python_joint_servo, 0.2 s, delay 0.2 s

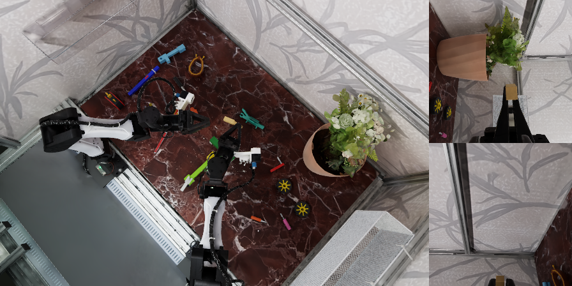R joints 41 95 53 40 21 87, 414 -26 247, 94 34 -4, -2 -8 -100, 5. L joints -28 83 32 52 14 -90, 353 67 230, 74 -68 1, -1 1 100, 28. Camera 179 -152 1166, 15 15 -98, 71 -70 0
right.servo_j([0.715, 1.660, 0.918, 0.695, 0.365, 1.523])
right.gripper.move(0.005)
left.servo_j([-0.487, 1.445, 0.554, 0.911, 0.248, -1.577])
left.gripper.move(0.028)

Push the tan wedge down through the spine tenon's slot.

right.servo_j([0.715, 1.665, 0.921, 0.688, 0.363, 1.522])
right.gripper.move(0.000)
left.servo_j([-0.505, 1.453, 0.581, 0.913, 0.190, -1.657])
